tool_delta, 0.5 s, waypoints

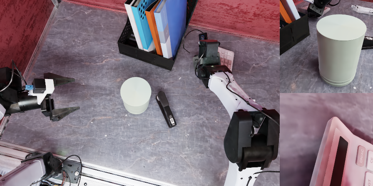R 306 717 384, 36 70 62, 90 -44 -2, 46. L -211 550 164, 94 25 25, 26 -1 -97, 97. Camera 745, 1 96 29, 100 -1 0

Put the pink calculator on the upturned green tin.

R487537491488499490501 L500500500500500500501
